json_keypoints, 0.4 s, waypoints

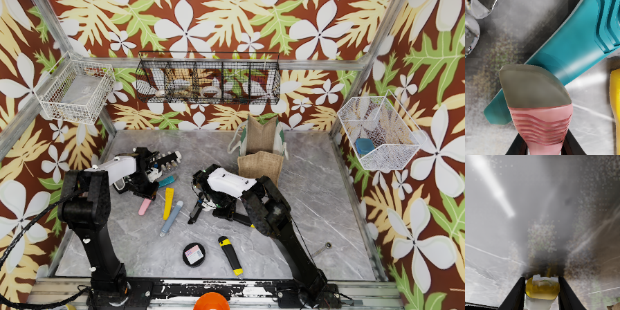R 273 -53 14, -9 -34 -93, 96 -27 0, 31. L 349 292 13, -2 1 -100, -29 -96 0, 29. Camera -120 -56 886, 63 0 -78, 1 -100 0
{"right": {"points": [284.2, -12.0, 126.4, 248.3, -46.0, 14.2, 297.6, -60.0, 14.3]}, "left": {"points": [351.9, 290.8, 133.1, 342.1, 268.2, 13.1, 356.1, 315.0, 13.1]}}

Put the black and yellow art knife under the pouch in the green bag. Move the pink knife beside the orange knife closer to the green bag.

{"right": {"points": [272.6, -24.0, 215.2, 266.2, -58.2, 99.9, 285.5, -63.1, 102.0]}, "left": {"points": [349.4, 286.6, 179.9, 342.8, 277.2, 60.0, 348.9, 296.3, 59.9]}}
